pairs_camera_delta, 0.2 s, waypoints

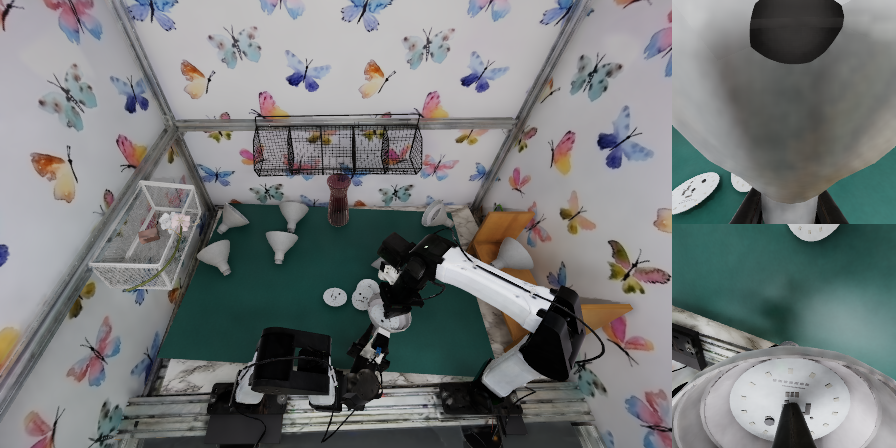R 136 238 741, -30 77 57, 93 13 33, 0. L 115 290 775, 41 -64 65, 89 44 -13, 33. Camera 885, 1 -66 -75

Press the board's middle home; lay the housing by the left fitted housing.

R: position x=+13 y=-38 z=-16 rotation rx=-1.1 ry=+0.2 rz=-0.6 grip=+3 | L: position x=-13 y=+6 z=+14 rotation rx=+0.0 ry=-1.6 rz=+1.5 grip=-33
